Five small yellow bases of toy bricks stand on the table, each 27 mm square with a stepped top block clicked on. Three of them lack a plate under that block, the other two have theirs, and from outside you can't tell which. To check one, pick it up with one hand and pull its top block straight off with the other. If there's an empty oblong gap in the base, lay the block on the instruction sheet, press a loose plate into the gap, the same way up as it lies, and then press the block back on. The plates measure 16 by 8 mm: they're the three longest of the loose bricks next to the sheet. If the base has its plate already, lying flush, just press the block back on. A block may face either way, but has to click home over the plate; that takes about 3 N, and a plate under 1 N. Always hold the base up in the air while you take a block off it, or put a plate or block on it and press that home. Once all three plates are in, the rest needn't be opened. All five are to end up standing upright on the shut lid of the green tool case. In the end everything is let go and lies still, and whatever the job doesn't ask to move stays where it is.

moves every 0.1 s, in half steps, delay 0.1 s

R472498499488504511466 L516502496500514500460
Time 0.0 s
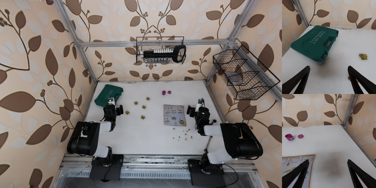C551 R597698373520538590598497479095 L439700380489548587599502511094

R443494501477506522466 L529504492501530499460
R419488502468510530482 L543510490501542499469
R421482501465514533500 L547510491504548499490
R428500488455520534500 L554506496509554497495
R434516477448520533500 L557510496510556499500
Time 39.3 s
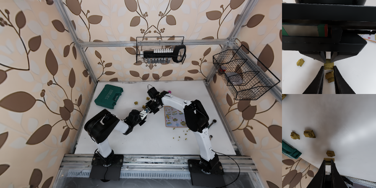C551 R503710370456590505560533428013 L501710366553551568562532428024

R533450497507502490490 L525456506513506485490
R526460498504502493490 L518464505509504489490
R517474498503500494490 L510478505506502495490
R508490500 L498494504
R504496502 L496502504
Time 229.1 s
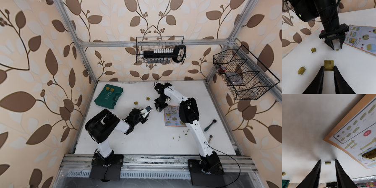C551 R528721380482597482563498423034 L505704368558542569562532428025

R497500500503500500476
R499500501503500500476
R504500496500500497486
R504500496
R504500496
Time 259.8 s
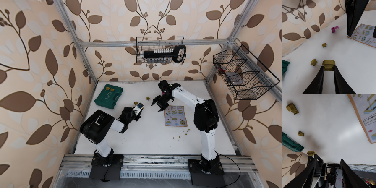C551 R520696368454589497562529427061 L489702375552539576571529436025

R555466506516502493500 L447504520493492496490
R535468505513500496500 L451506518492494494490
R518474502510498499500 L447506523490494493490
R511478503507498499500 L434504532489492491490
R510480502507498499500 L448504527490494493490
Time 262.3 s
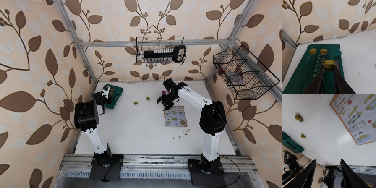C551 R528692369457590503562532429061 L423698412519538590597508476025

L445526530486490488490
L445530530485490487490
L435530539486488485490
L445528530486490485490
L471544513488494487490
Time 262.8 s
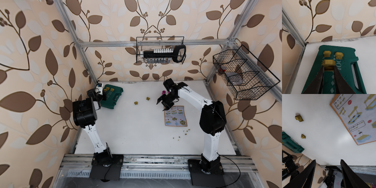C551 R528692369457590503562532429061 L411698419513539591599504484025

L496558501488500490490
L504562499489502491490
L507558499492502494490
L506542500495502494490
L506532500496502496490
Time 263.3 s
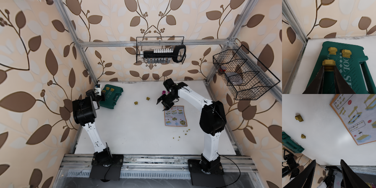C551 R528692369457590503562532429061 L408704420511542590599501487025

L507530499496502496490
L506530497496502496490
L506530497495502494521
L507530496493502496521
L509532495492502494519
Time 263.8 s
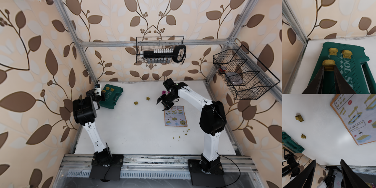C551 R527692369457590503562532429061 L408704420511540591599502487035

L509532495492502494500
L507528496493502496500
L507520496496502496500
L503496483
L499476470
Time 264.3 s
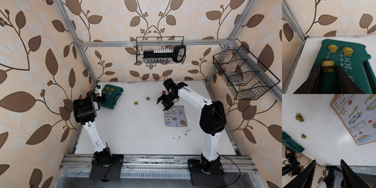C551 R527692369457590503562532429061 L408708419513543589599499486044

L515456452500498500500
L531440440
L528438451501496501500
L542446471504492504500
L560466485504488504500
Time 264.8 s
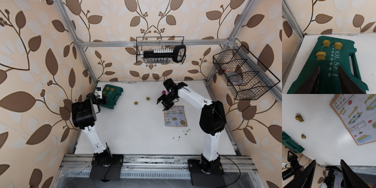C551 R527692369457590503562532429061 L414702410514544589599497486044

L578482481501484504500
L550478489504484504500
L538464494510480505500
L537456498513478505500
L551458493511476506500
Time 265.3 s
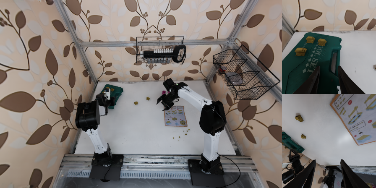C551 R527692369457590503562532429061 L430705406510548587599497490044

L545460496510482505500
L543462496511480503500
L541466494511476503500
L551470490511474503500
L544468494511480503500
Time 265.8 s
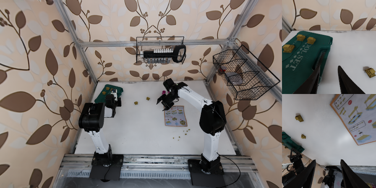C551 R527692369457590503562532429061 L446706403507549587600498493044

L537472495511478503500
L537480495511474503500
L547490491511474503500
L540494493508478503500
L531508492506476503500
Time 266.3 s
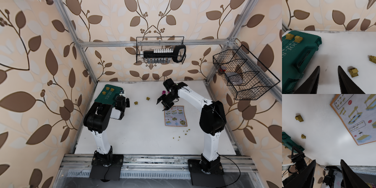C551 R527692369457590503562532429061 L462706401502547588600500497044

L534512492506474503500
L544512494507474502500
L544502500508478500500
L531490507510478499500
L520486509510478499500
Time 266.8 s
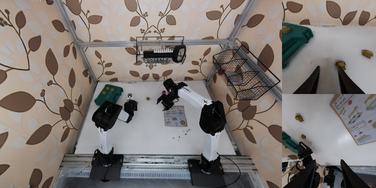C551 R527692369457590503562532429061 L473712397496548588600501504045

L518490508508478500500
L517498503506482503500
L513500502504484504500
L504498502504484504500
L503496503504486504500
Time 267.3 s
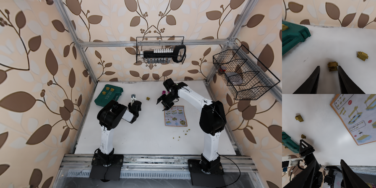C551 R527692369457590503562532429061 L478714397491546588600500510045

L503494503503486503500
L504494504503488503500
L506494503501488504500
L501496504503490506500
L497494503503490506500
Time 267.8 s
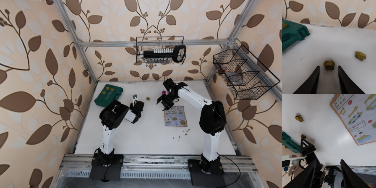C551 R527692369457590503562532429061 L481714397490546588599499512045

L490494504503490506500
L490490504503490506500
L491490505503492506500
L491490505503492506500
L493490504503494503500
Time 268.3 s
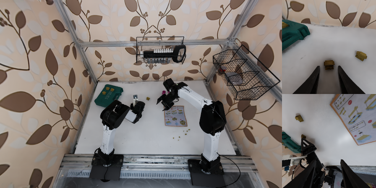C551 R527692369457590503562532429061 L481714397487545588599501514045

L494496503
hold
hold
hold
hold
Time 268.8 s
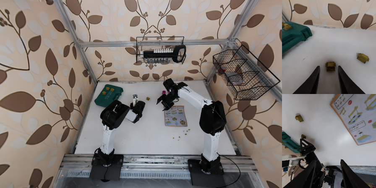C551 R527692369457590503562532429061 L480714397485544588599502516045

L504510502500496500500
L505520506500494500500
L505526506500492500500
L501526504500492500500
L499516501500492500500
L499510501
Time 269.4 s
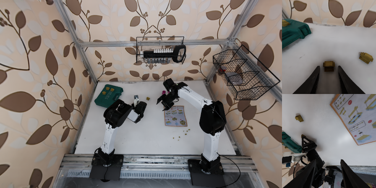C551 R527692369457590503562532429061 L481718398481545588598503520045

L499510501
L497516500
L497518500
L499510501
hold
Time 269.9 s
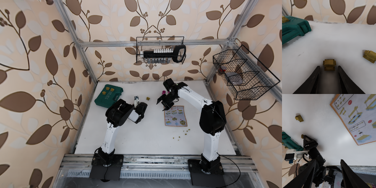C551 R527692369457590503562532429061 L481721398479545587598504521045

hold
hold
hold
hold
hold
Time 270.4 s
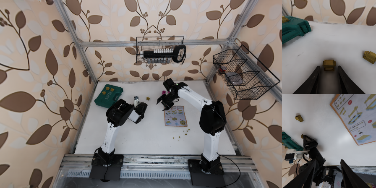C551 R527692369457590503562532429061 L481721398480544587598503521045

L500500500501500499460
L499502499500500500460
L499502499499500499476
L499502499499500499476
L499502499499500501476
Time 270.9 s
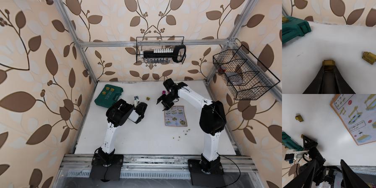C551 R527692369457590503562532429061 L481720399480544588598502522024

L462478509499510501490
L424452519499518501490
L395428525499526501490
L389404537501530499490
L425400538507538496490
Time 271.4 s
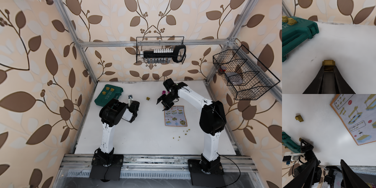C551 R527692369457590503562532429061 L462716401482547586598502519024

L452414531507540499490
L464438520501542501490
L487462507500534503490
L477470508499532501490
L463472513501532501490
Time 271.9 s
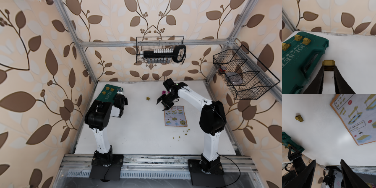C551 R527692369457590503562532429061 L450705407494545589600500506024

L450470517501532501490
L434466524504532502490
L443464530507534499490
L447464534508536500490
L474474525508532500490
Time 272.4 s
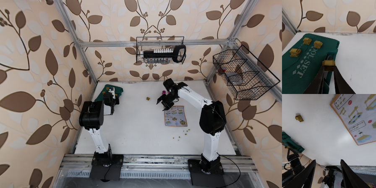C551 R527692369457590503562532429061 L432703411504546589600499496024

L473492520503532500490
L466500519500532500490
L450496525501534501490
L460490519503526500490
L493504510503524500490
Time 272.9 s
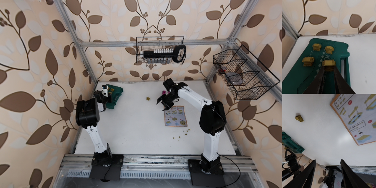C551 R527692369457590503562532429061 L418703415513545588599499487024

L520522501503520500490
L530526502503518500490
L523518503506514500490
L520504503507512502490
L518506502506510500490
